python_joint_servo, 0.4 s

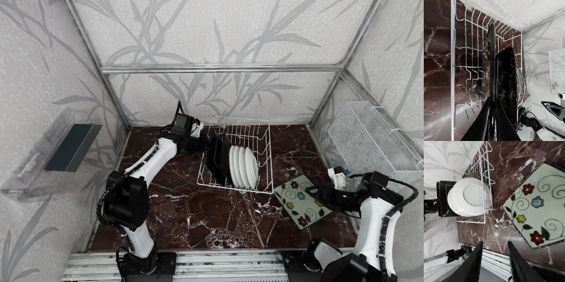R joints -39 55 51 -76 -45 -11, 193 -308 199, 53 48 -70, -20 -73 -65, 39. L joints -20 102 85 -34 30 -30, 409 70 210, 35 -65 -68, -14 -75 65, 9. Camera -114 66 876, 64 -1 -77, -1 -100 0
right.servo_j([-0.686, 0.966, 0.884, -1.319, -0.779, -0.196])
right.gripper.move(0.039)
left.servo_j([-0.344, 1.777, 1.489, -0.602, 0.523, -0.522])
left.gripper.move(0.009)

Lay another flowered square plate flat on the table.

right.servo_j([-0.285, 0.990, 1.427, -1.447, -0.436, 0.030])
right.gripper.move(0.040)
left.servo_j([-0.350, 1.781, 1.479, -0.606, 0.527, -0.536])
left.gripper.move(0.000)
